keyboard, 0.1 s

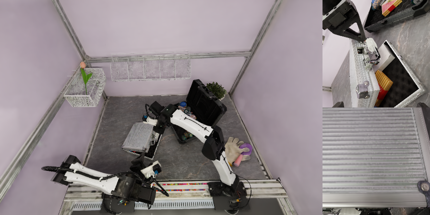R -51 746 419, -31 95 10, 33 1 94, 15. L -103 723 227, 26 39 88, 48 74 -47, 75. Camera 890, -3 78 63, 100 3 0

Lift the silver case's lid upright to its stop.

R> x5
